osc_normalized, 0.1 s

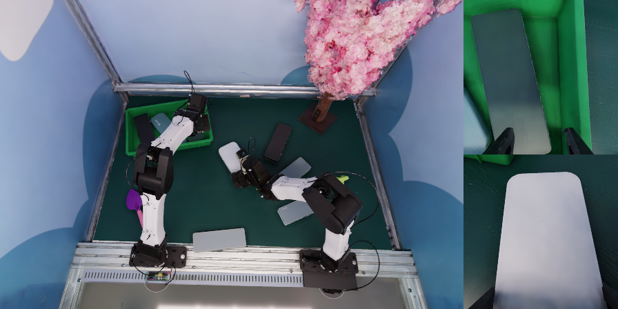R 344 4 25, 60 38 -70, 52 -85 -2, 90. L 526 198 78, 49 5 -87, 21 -98 6, 49. Camera -88 38 989, 46 1 -89, 3 -100 0

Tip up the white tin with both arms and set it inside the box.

[-0.016, -0.010, 0.001, 0.003, 0.001, 0.000, -0.06, -0.043, -0.073, 0.010, -0.032, 0.011, -0.107, 0.59]
